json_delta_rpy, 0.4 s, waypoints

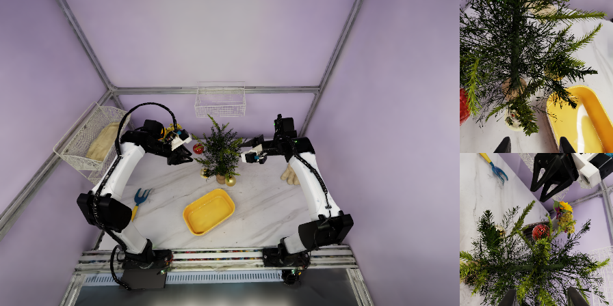R 315 -110 375, 25 88 -41, 58 20 79, 36. L 346 115 302, 14 -78 -61, -96 -26 13, 33. Camera -130 -55 899, 64 -1 -77, -2 -100 0

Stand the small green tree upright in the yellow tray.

{"right": {"position": {"x": -0.1, "y": 0.0, "z": -0.1}, "rotation": {"roll": -0.1, "pitch": 0.0, "yaw": 0.1}}, "left": {"position": {"x": 1.0, "y": 1.0, "z": 2.0}, "rotation": {"roll": -0.4, "pitch": -0.5, "yaw": -0.2}, "grip": 0.35}}
